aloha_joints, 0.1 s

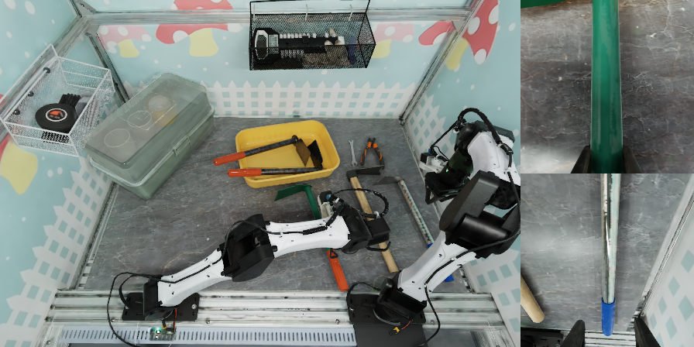R joints -30 106 92 -81 4 -38, 277 -476 131, -12 -3 -99, 14 -99 1, 34. L joints -76 147 132 -73 -35 -86, 220 -153 46, 55 13 -82, 22 -98 -1, 21. Camera -123 35 829, 57 0 -82, 1 -100 0
[-1.325, 2.559, 2.301, -1.273, -0.617, -1.501, 0.23, -0.516, 1.857, 1.602, -1.405, 0.070, -0.663, 0.36]

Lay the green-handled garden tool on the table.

[-1.322, 2.540, 2.295, -1.280, -0.678, -1.504, 0.00, -0.516, 1.857, 1.602, -1.405, 0.070, -0.663, 0.37]
